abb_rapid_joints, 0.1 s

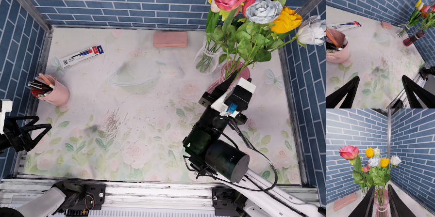R joints 51 85 52 85 80 -51, 317 -179 380, 83 -54 14, -54 -84 0, 28. L joints 52 82 63 -81 56 67, 236 380 196, 59 -59 -54, -35 -80 49, 92. Camera 146 -9 747, 26 0 -96, 3 -100 1
T_ROB_R: MoveAbsJ [50.7,84.8,51.6,85.1,79.6,-50.9], vmax, fine, tool0;
T_ROB_R: g_MoveTo 27.7;
T_ROB_L: MoveAbsJ [51.9,82.4,62.9,-81.2,56.4,66.9], vmax, fine, tool0;
T_ROB_L: g_MoveTo 92.0;

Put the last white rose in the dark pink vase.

Stop;
